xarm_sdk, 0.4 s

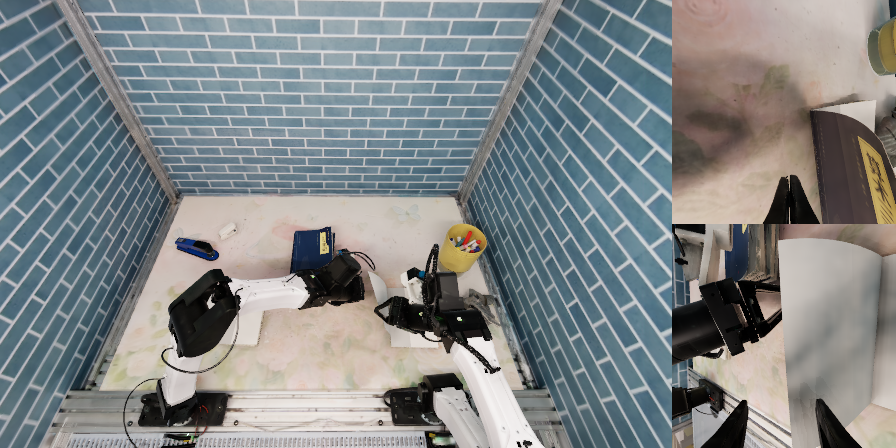R 188 -194 147, 39 60 -70, 1 -76 -65, 50. L 291 -143 68, 35 -57 -74, -14 -82 56, 0. Camera -134 -58 887, 64 -1 -77, -1 -100 1
right.set_servo_cartesian([188.5, -193.5, 147.2, -137.1, -17.5, -15.1])
right.set_gripper_position(447)
left.set_servo_cartesian([290.7, -142.6, 67.8, 142.9, -21.7, 5.7])
left.set_gripper_position(0)

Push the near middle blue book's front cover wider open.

right.set_servo_cartesian([191.7, -160.6, 129.6, -135.7, -17.5, -16.9])
right.set_gripper_position(451)
left.set_servo_cartesian([304.0, -81.4, 108.8, 153.9, -28.6, -7.0])
